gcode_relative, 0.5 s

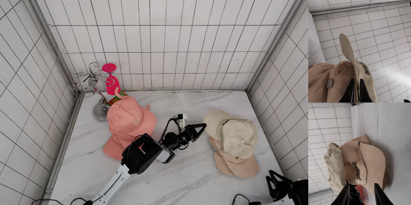R 153 -442 95, 94 18 -29, -29 -2 -96, 38. L 379 -184 145, 38 -87 31, -26 22 94, 6. Camera -96 61 903, 64 0 -77, -1 -100 0

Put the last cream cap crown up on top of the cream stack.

T1 G91 G1 X0.0 Y0.0 Z0.0 A0.0 B0.0 C0.0 S39.0
T2 G91 G1 X-1.0 Y-0.1 Z-3.1 A0.0 B0.0 C0.0 S0.0
